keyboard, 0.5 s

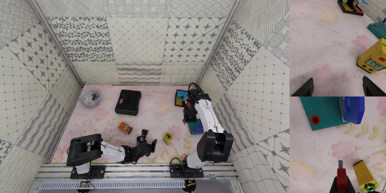R 283 719 375, 0 100 0, -12 0 -99, 11. L 42 821 288, 53 47 71, 85 -28 -45, 81. Camera 878, 0 78 63, 100 -1 0

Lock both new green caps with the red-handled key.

R> x11 L> d27 f7 s15 i11 e10 j1 x1
